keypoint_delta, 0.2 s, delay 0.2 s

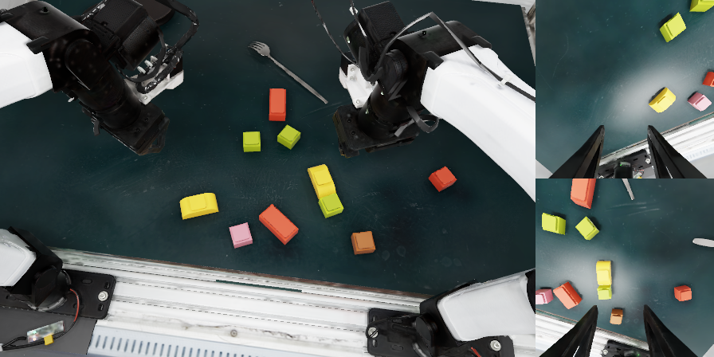R 151 564 349, -5 98 19, 96 0 26, 55. L -189 566 362, 10 98 15, 81 1 -59, 54. Camera 700, 1 89 45, 100 -1 0

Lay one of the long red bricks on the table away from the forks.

R483510520506501505499500498 L500500499497500503505500498
